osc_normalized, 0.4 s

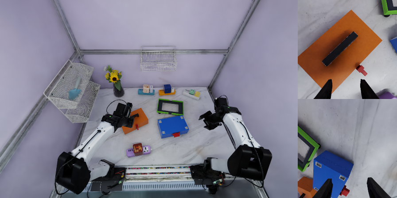R 269 -313 142, 29 18 -94, -81 -48 -34, 55. L 290 182 149, 49 -21 -85, -30 -95 6, 43. Camera -128 63 874, 64 -1 -77, -2 -100 0

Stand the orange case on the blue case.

[0.000, 0.000, 0.000, 0.000, 0.000, 0.000, -0.21, 0.160, 0.178, -0.018, 0.010, -0.025, -0.606, 0.05]
